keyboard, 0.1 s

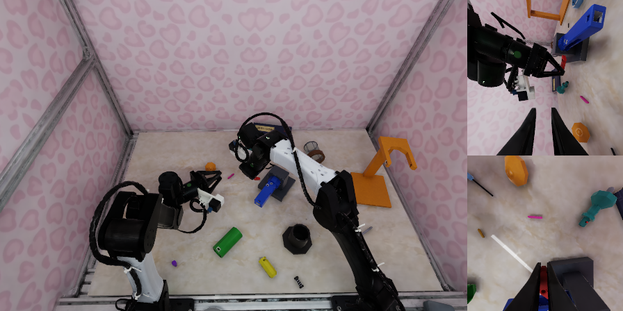R 55 780 552, -19 95 24, 67 -5 74, 10. L -59 727 497, 81 9 58, -2 99 -14, 24. Camera 871, 0 78 63, 100 0 0

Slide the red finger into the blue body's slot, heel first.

R> d1 s1 x10
